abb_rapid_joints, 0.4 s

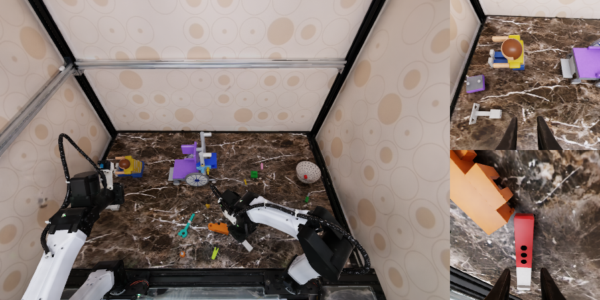R joints 47 88 51 -55 -2 7, 156 -131 43, -5 0 -100, 64 -76 -4, 34. L joints 3 49 45 -37 0 0, 276 325 209, 76 4 -65, 6 -100 1, 21. Camera -109 -58 888, 64 -1 -77, 0 -100 1
T_ROB_R: MoveAbsJ [46.9,88.2,50.7,-54.6,-2.1,6.5], vmax, fine, tool0;
T_ROB_R: g_MoveTo 33.7;
T_ROB_L: MoveAbsJ [3.2,49.1,45.2,-37.4,0.4,0.2], vmax, fine, tool0;
T_ROB_L: g_MoveTo 21.3;

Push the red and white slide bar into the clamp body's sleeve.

T_ROB_R: MoveAbsJ [48.5,89.9,46.9,-48.7,-0.7,8.3], vmax, fine, tool0;
T_ROB_R: g_MoveTo 32.7;
T_ROB_L: g_MoveTo 20.9;
